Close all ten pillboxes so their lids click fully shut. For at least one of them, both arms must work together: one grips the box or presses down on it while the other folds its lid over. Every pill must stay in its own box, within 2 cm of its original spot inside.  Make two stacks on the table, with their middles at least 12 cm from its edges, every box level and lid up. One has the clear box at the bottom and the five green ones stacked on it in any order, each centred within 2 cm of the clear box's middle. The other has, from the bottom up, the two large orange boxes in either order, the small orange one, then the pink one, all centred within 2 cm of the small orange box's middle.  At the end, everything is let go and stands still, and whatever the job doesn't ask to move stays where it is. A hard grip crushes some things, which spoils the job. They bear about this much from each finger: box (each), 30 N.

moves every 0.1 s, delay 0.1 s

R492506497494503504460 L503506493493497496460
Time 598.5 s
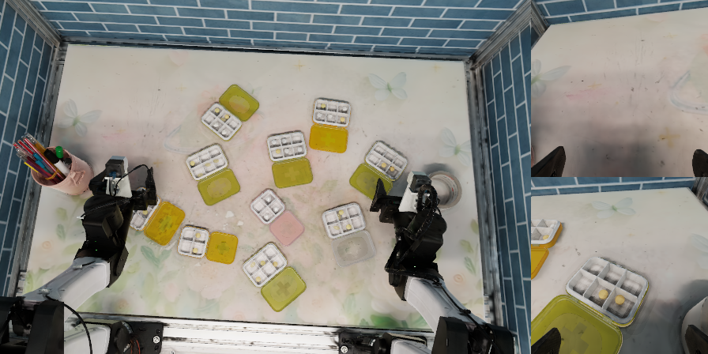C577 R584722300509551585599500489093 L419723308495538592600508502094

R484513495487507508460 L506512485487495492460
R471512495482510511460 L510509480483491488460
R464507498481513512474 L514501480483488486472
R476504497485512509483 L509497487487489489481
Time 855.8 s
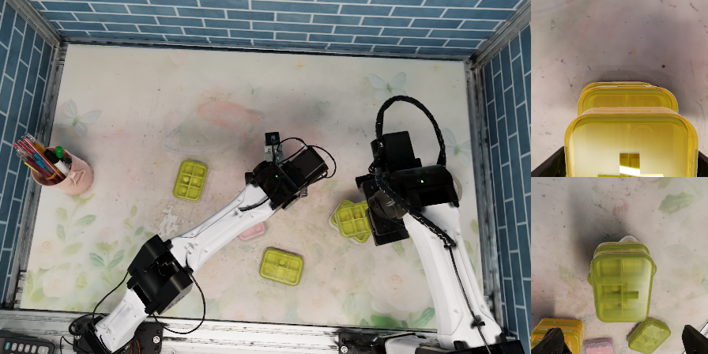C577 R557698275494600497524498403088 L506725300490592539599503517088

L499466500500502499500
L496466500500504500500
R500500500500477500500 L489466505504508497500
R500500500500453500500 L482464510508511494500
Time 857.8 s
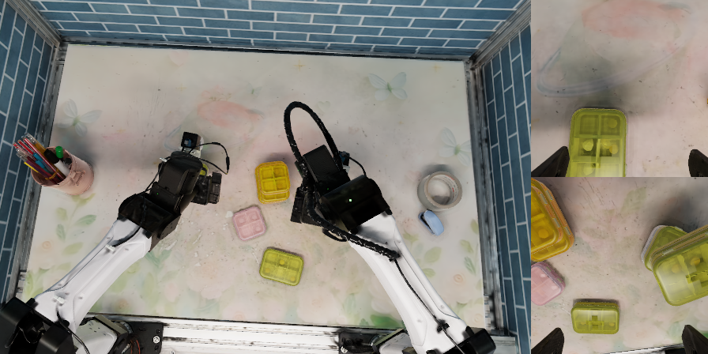C577 R532698277500600501598501480088 L460717304513576563599497484088

R464518504502486499500 L488508502507503499500
R459522503502483499500 L483515497504501500500
R465520503502486500500 L486513497
R466523504503486500500 L494504501503500499500
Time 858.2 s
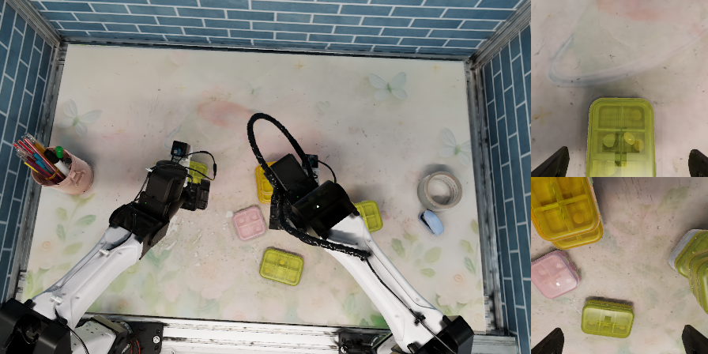C577 R519702277500600503600500496088 L452725301511576564599500483088

R466526505503485500500 L503494505505501498500
R461532503503482499500 L505490507506501498500
R468531501501485499500 L505491506505501498500
R469532501502485499500 L505492505505501498500
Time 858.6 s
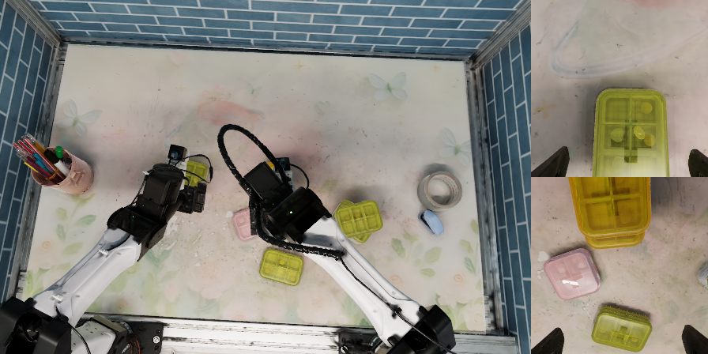C577 R511707278499600507600501508088 L452725301511576564599501483088

R471530501502485499500 L504492505504501498500
R471531501502485499500 L504494504504501498500
R473531500501486499500 L503497502
R479526500501489499500 L502499501
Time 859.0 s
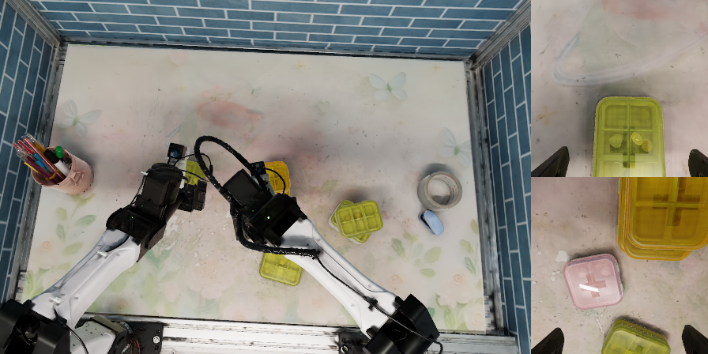C577 R501713279497599510597501522088 L453723303512573567598500482088

R484524499500491498500
R487522497500492498500
R489522496499493497500
R490521495499493497500
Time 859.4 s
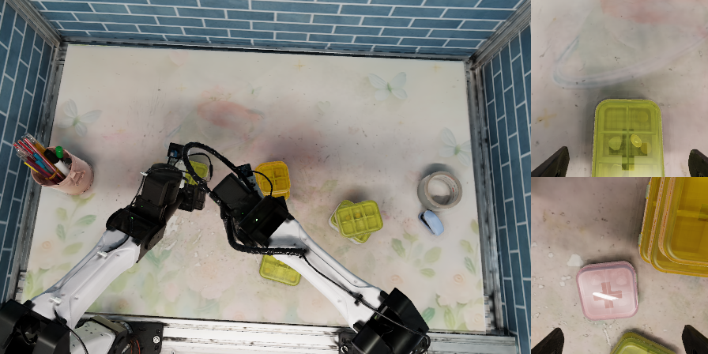C577 R497716279496599511596501527088 L453723303513573567598499482088

R491521495498494497500
R492521495498494497500
R492520495498494498500
R493517496498495498500
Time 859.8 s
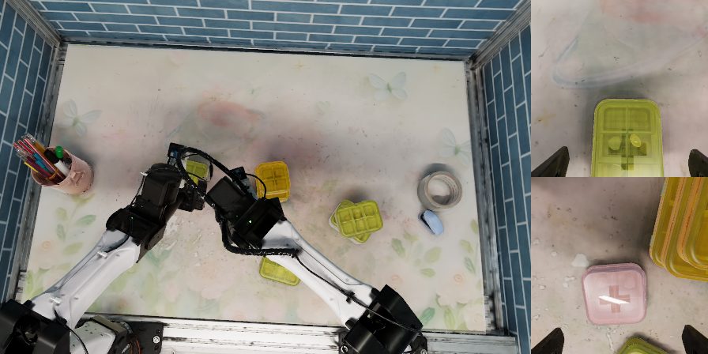C577 R495718279497599511595500531088 L453723303513573567598499482088

R494515496498496498500
R496515496498496498500
R496514497498496498500
R496512497499497499500
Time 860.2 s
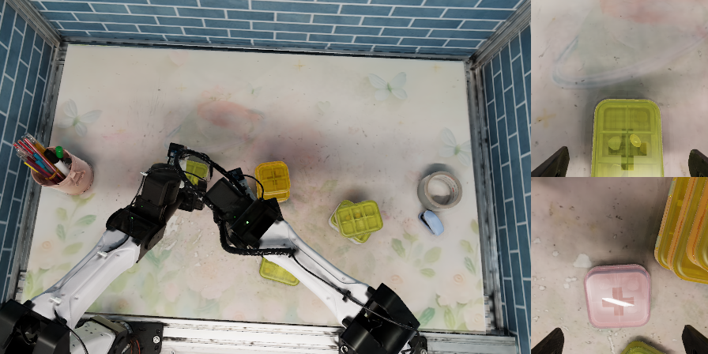C577 R494719278497599511595500532088 L453723303513573567598499482088

R497512497498497498500
R498511497498497499500
R499508497
R500504498
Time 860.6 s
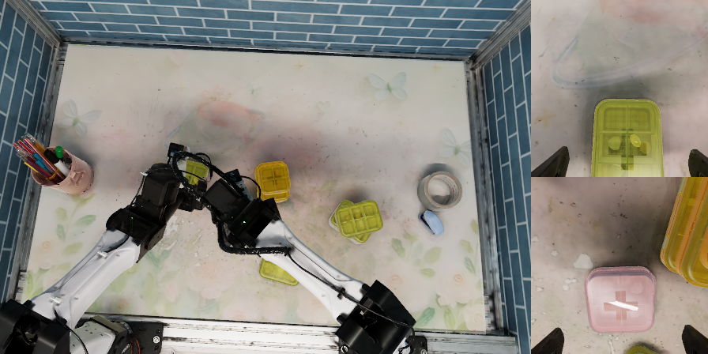C577 R493722278498599510594499535088 L453723303513573567598499482088

R500502498
R501502497
R501501498
R501501498
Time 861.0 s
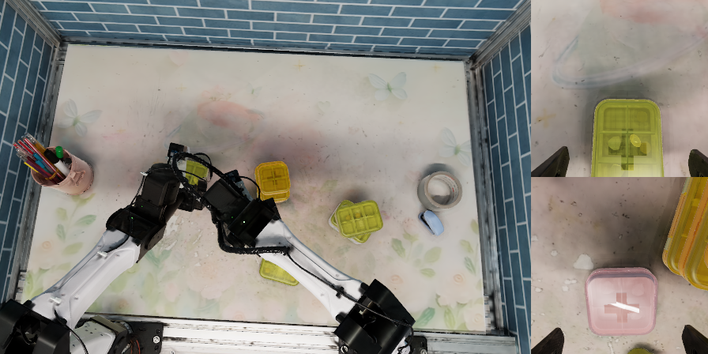C577 R493723278498599510594499535088 L453723303513573567598499482088

hold
hold
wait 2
R500507501
R500516502
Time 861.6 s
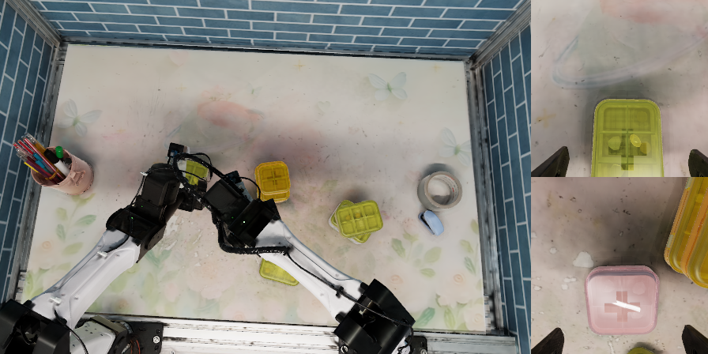C577 R493723278498600509593499536088 L453723303513573567598499482088

R499523502
R498527503
R498526504
R498523504
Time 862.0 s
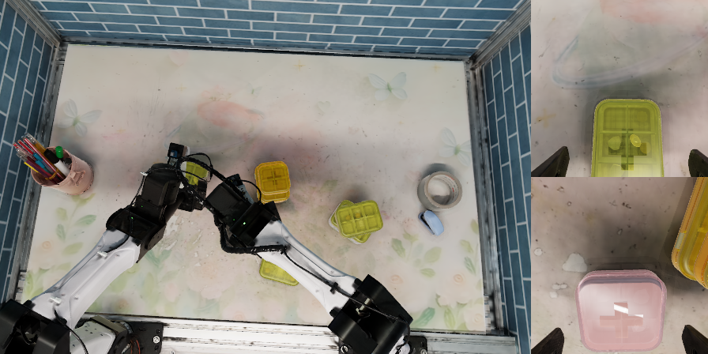C577 R493729277498600508593499536088 L453723303513573567598499482088

R497518504
R497514505
R498510504501500500488
R499507503501500500488
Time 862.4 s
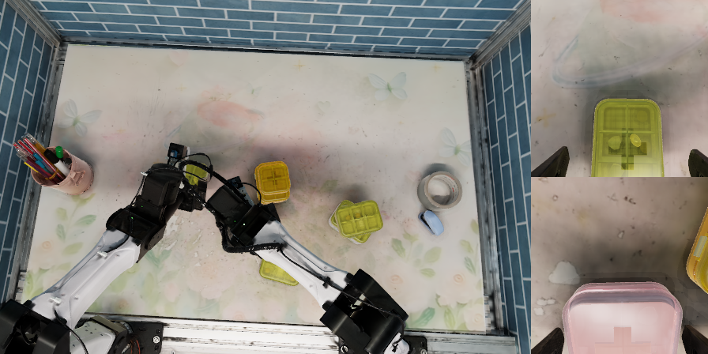C577 R493735277498600509593499536083 L453723303513573567598499482088

R500504503501500500494
R500503502
R500502502
R501502502
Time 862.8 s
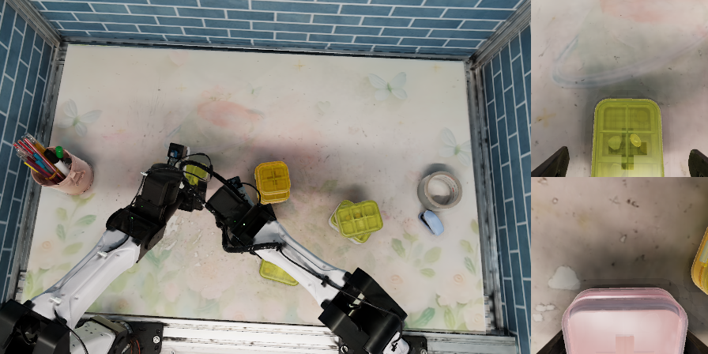C577 R493735278497600509593499536077 L453723303513573567598499482088

R501502501500500499490
R501502501500500499490
R501502501500500499494
R501502501
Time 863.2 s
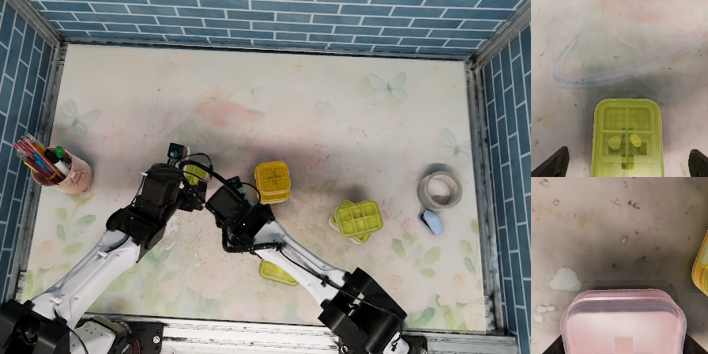C577 R493735278497599509593499536071 L453723303513573567598499482088

R501502501
R501502501
R501502501500500499507
R501502501
R501502501
hold
R507491495497500497500
R514481489495501494500
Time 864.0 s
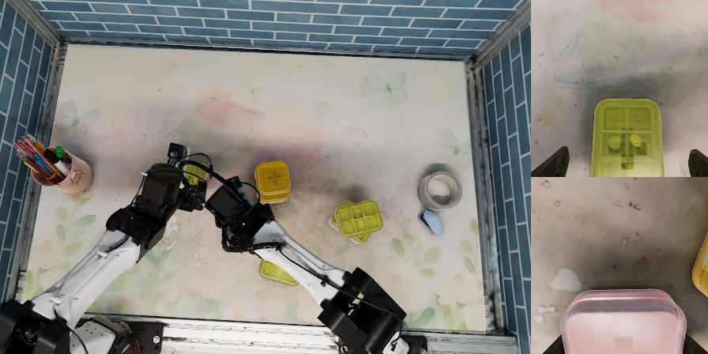C577 R492735278497600509593499536070 L453723303513573567598499482088

R515460490495503494500
R516441492496506495500
R513427505499509499500
R515422513501512501500
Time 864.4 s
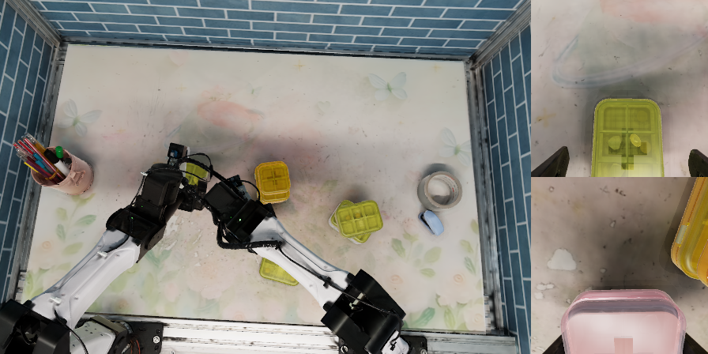C577 R495728277504600505593495536070 L453723303513573567598499482088

R519431522503513503500
R521443526504512504500
R523465525503510504500
R521479523502509503500
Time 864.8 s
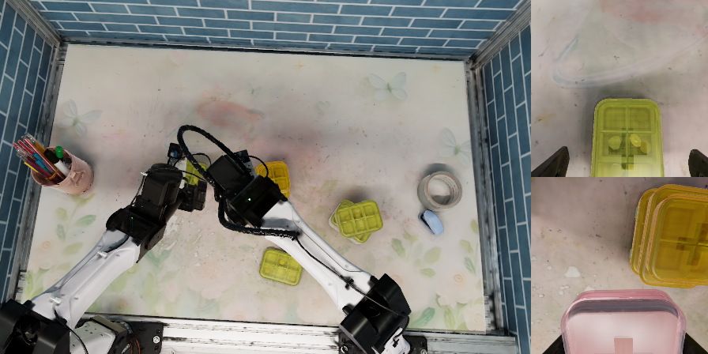C577 R499710287501600509597497524070 L453723303513573567598499482088

R517488520502507503500
R511490516502505503500
R508491513502504503500
R505491511502503503500
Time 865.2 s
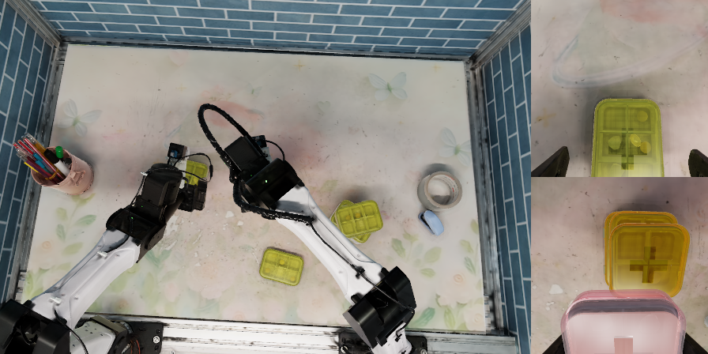C577 R504710292502600508598497517070 L453723303513573567598499482088

R505490510502503503500
R504490510502503503500
R504490509503503503500
R504490509503503503500
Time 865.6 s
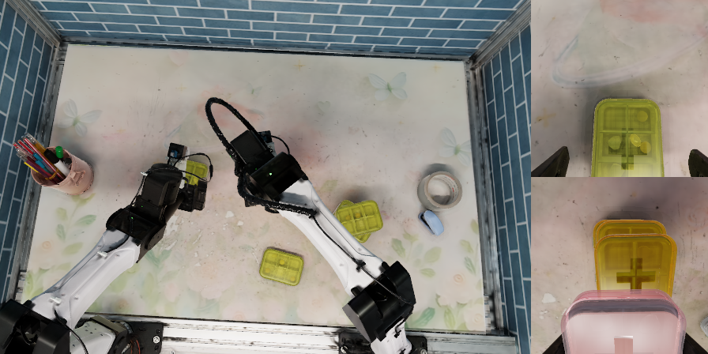C577 R507712295503600508599496514070 L453723303513573567598499482088

R504490508503503503500
R504491507502502503500
R502491506502502503500
R500490504502501503500
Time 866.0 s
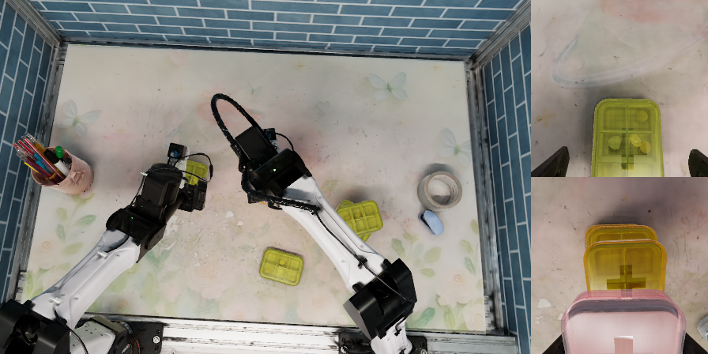C577 R508712296503600508599496512070 L453723303513573567598499482088

R498489503503501503500
R498487503503501503500
R498487503503501504500
R498488502503501503500
R498488502502500503500
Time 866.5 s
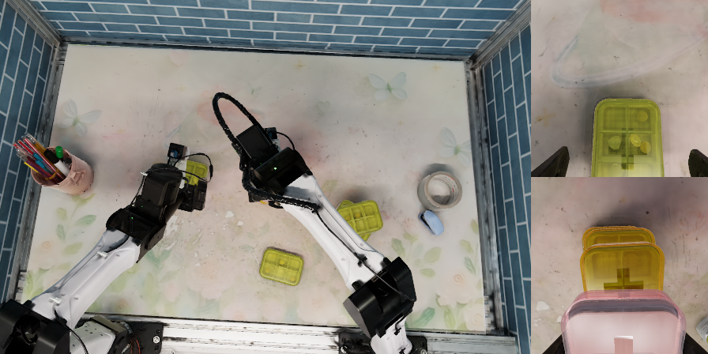C577 R509713297503600508599496512070 L453723303513573567598499482088

R499489501502500503500
R499490501502500503500
R500492499
R500493498
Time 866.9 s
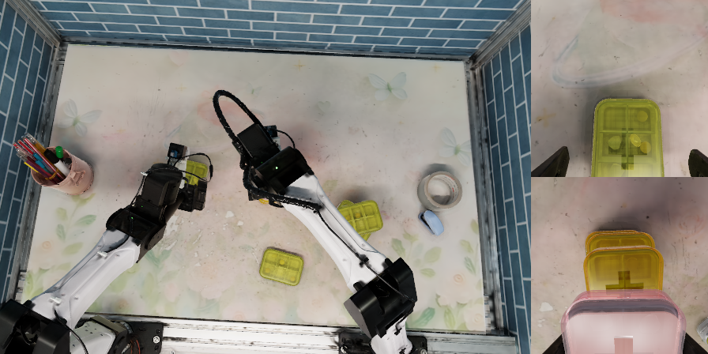C577 R508711297501600509599498512070 L453723303513573567598499482088

R500496498
hold
R500504499
R501505499
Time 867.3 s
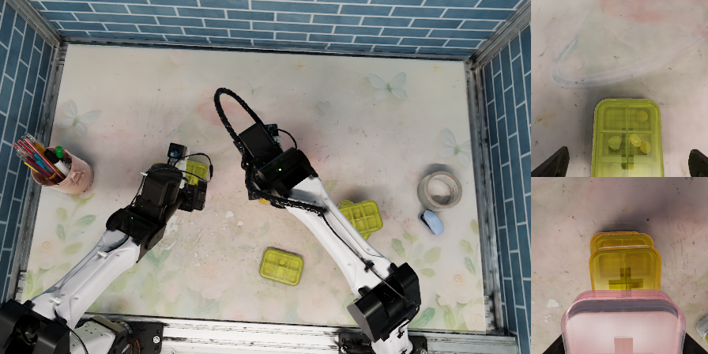C577 R508709297499599510599499512070 L453723303513573567598499482088

R501505499
R501504499
R500502499
hold
hold
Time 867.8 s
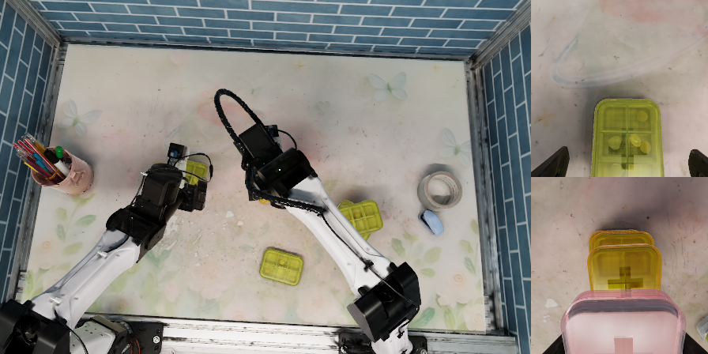C577 R508709297500599510599499512070 L453723303513573567598499482088

R499508508
R498515516
R498521518
R497527518
R497525511
R496522507
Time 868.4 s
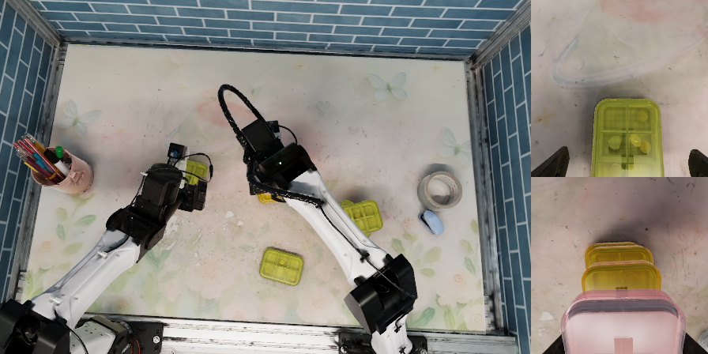C577 R508713301499599511599499511070 L453723303513573567598499482088

R497517503
R498515502
R499514501
R499513500498500498500
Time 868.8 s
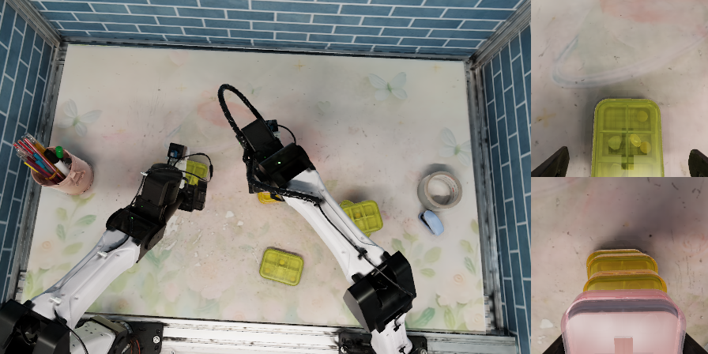C577 R508715302498599512599500512070 L453723303513573567598499482088

R500514500497500498519
R500513500497500498519
R500512500497500498511
R500507500
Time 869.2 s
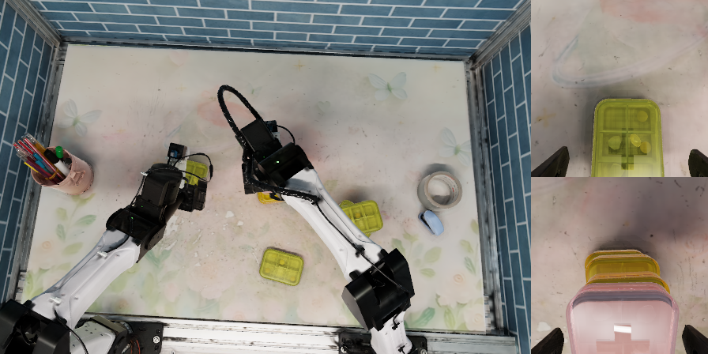C577 R508717302500599510599499512088 L453723303513573567598499482088

hold
R499497500
R499496501
R499496501
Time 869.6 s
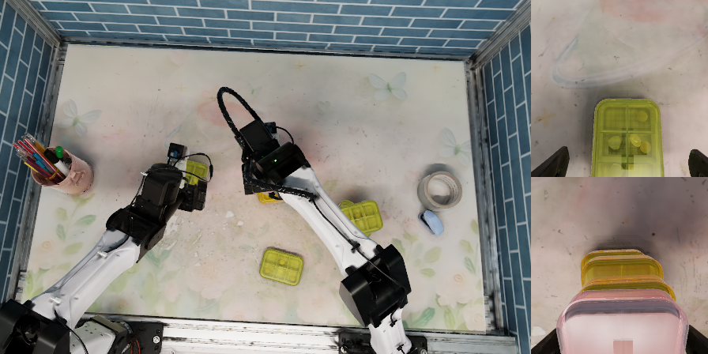C577 R508719302500600509599499512088 L453723303513573567598499482088

R499492501
R500488500
R501482499
R502479497
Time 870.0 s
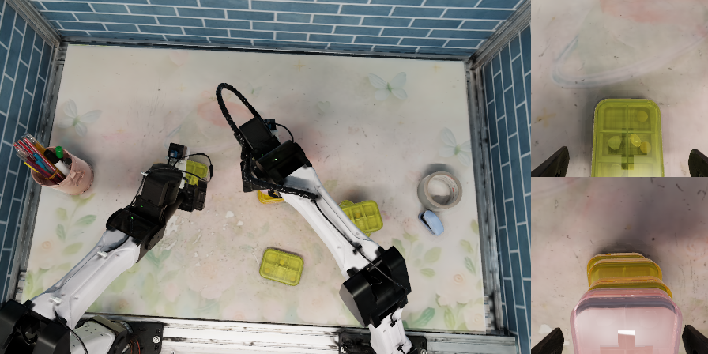C577 R507714304499599511599500512088 L453723303513573567598499482088

R505475489497497497500
R508474482494494495500
R507477476494487495500
R506480473496481496500
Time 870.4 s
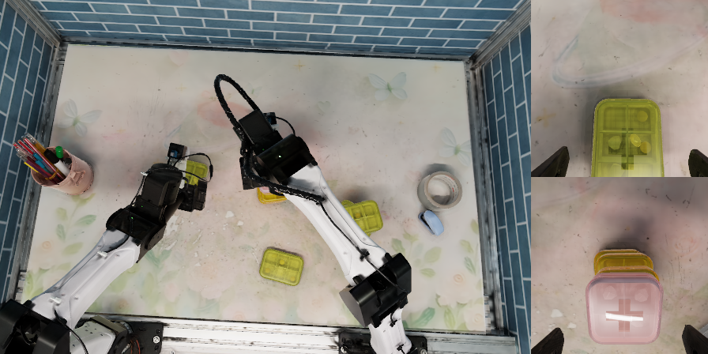C577 R507706303499599511599499514088 L453723303513573567598499482088

R504487463496476496500
R503483455497472497500
R502479450498471498500
R501479450499470499500
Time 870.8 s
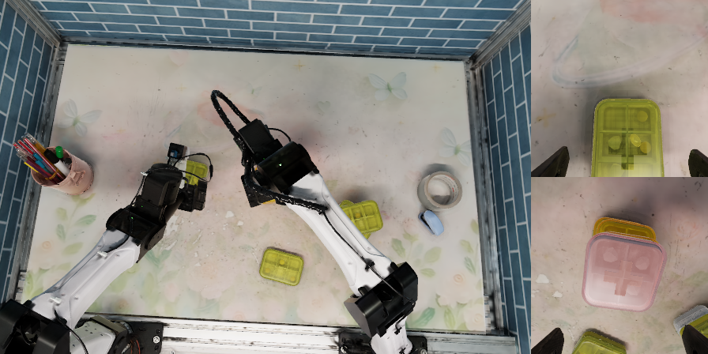C577 R509704294503600506594496535088 L453723303513573567598499482088

R502485450499471499500
R503491451499471499500
R501499454499471500500
R499504457500471501500
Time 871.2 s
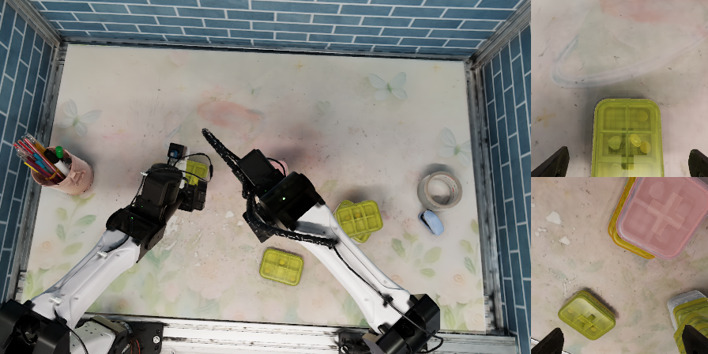C577 R510701278505600503578494563088 L453723303513573567598499482088

R497513462501471502500
R496519465501471502500
R496526469500471502500
R495527474500472503500
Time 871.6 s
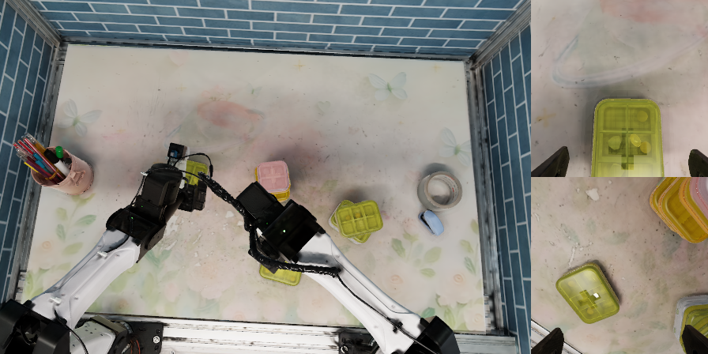C577 R510707268506600502560495580088 L453723303513573567598499482088

R495518483501479504500
R495514486501482504500
R496511487501484504500
R498512484500485503500
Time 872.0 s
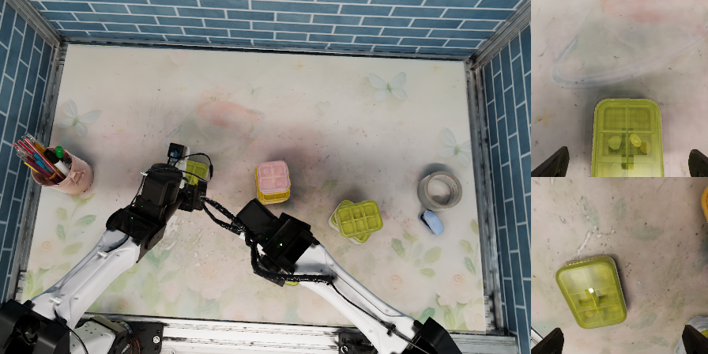C577 R509716263506600501542497591088 L453723303513573567598499482088

R499511484500487502500
R499508485500490502500
R500505487500493502500
R501503488499495502500
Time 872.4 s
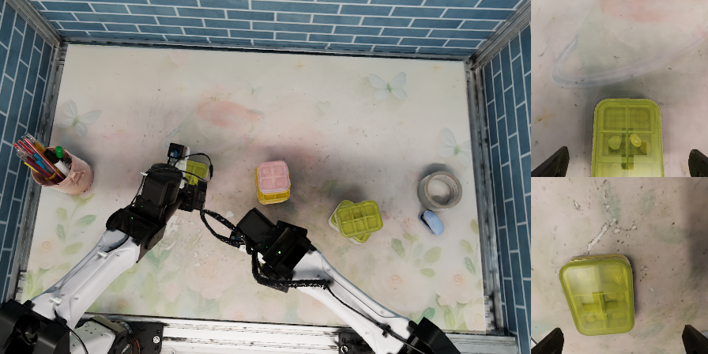C577 R509721259507600500532498595088 L453723303513573567598499482088

R502502488499496501500
R503502488499496501500
R503502487498496500500
R503502487498497501500
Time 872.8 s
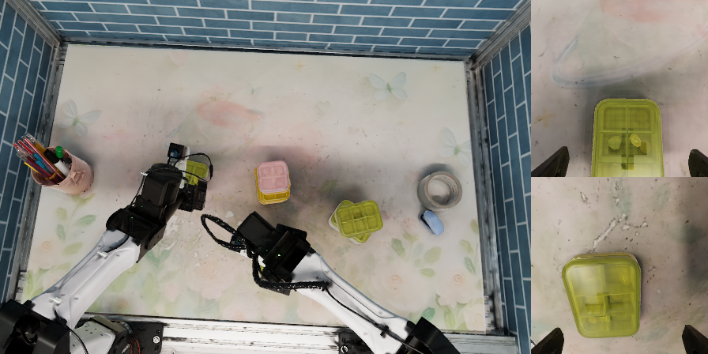C577 R510723258508600499529498596088 L453723303513573567598499482088

R502500489
R502499490
R501497492
R500497492
